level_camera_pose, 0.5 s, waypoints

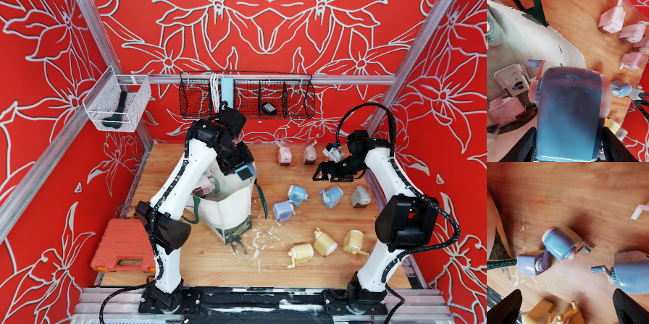R 318 699 520, -44 88 19, 89 40 22, 90. L -3 587 489, 34 90 29, 86 -42 29, 62. Camera 880, 0 76 65, 100 0 0
R579675380456588519589540522090 L499647372534590529586458529062

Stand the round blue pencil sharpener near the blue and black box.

R569670365438577514575553540091 L511638358545572552586448497022
